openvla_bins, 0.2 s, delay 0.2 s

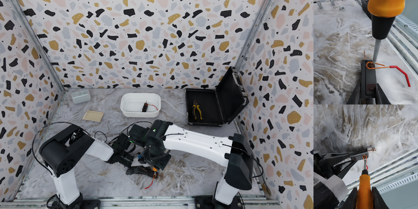R -4 252 714, -2 67 74, 83 42 -36, 20. L -43 320 816, 82 54 17, -32 69 -65, 23. Camera 855, 3 -66 -75

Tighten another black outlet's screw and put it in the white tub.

128 128 128 128 128 128 0 128 128 128 128 128 128 0
